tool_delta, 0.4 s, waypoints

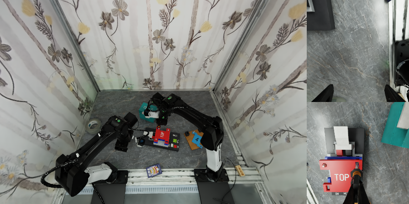R 41 731 417, -20 98 3, 19 1 98, 7. L -163 750 281, -2 100 -1, -20 -1 -98, 80. Camera 908, 0 78 63, 100 0 0

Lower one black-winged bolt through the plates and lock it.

R500501514499501500493 L500500500500500500499
